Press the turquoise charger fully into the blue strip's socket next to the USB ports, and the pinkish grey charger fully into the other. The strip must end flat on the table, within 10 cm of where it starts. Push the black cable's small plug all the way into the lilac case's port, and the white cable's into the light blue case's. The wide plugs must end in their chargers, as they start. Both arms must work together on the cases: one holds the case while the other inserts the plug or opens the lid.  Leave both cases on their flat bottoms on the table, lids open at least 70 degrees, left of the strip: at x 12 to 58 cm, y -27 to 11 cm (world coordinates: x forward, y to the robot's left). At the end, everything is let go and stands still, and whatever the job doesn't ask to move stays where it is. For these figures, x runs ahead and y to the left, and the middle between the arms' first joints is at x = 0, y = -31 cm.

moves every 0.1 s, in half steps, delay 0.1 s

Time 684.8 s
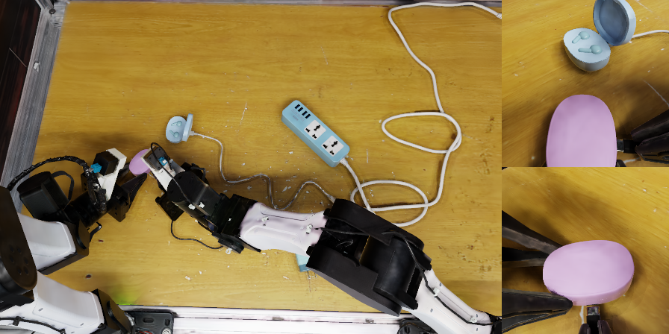C571 R449697307429547553564510576008 L440696310553542573581500441037

R485458531506502511500 L549502464493522479500
R483452535506502511500 L558502456492524475500
R484450537506502511500 L565504449490526473500
R482446539508502513500 L568504447489528471500
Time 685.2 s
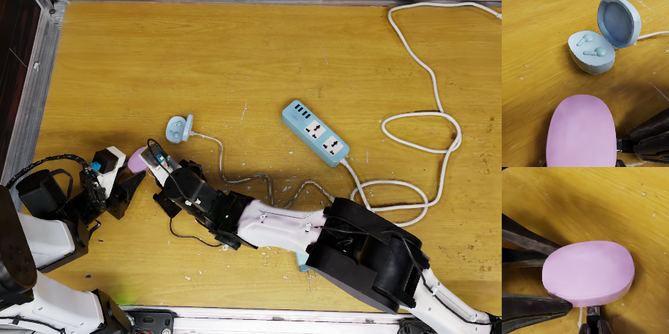C571 R448697309430548553564510576008 L440696311553542574581502441037

R484446539508502515500 L570504444487530470500
R486446537506502513500 L572506444487530468500
R487446534506502511500 L566506447487526470500
R487446534508502515500 L566504447487526470500
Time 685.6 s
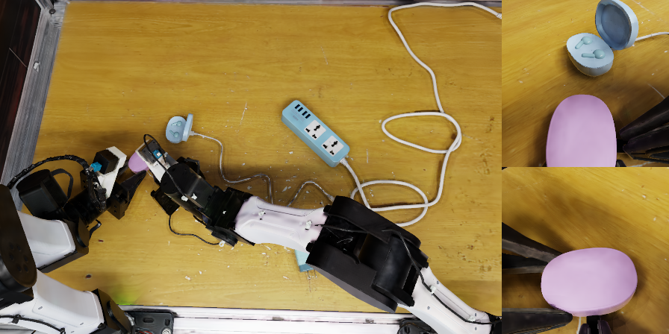C571 R448697309431549552564510576008 L440696311554541574580503440037

R487446534514504522500 L566502447487526470500
R489446534518504525500 L566502447487526470500
R489446534521504529500 L566502447487526470500
R491450530521504531500 L568504445485528470500
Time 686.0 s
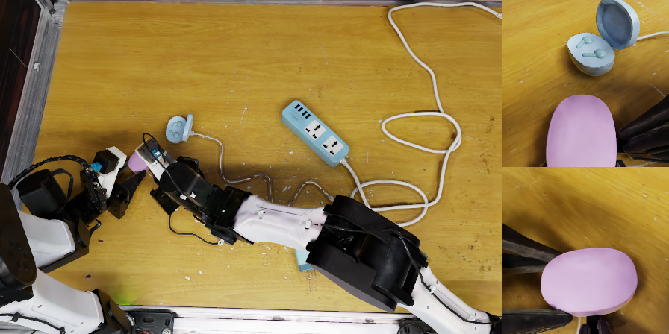C571 R448697310430549552564510576008 L440696312553541574580504440037

R493452530523504533500 L568504445485528468500
R493452530523504531500 L568504445485528468500
R494452527521504529500 L570504442484526466500
R494448527513504520500 L570504442482526466500
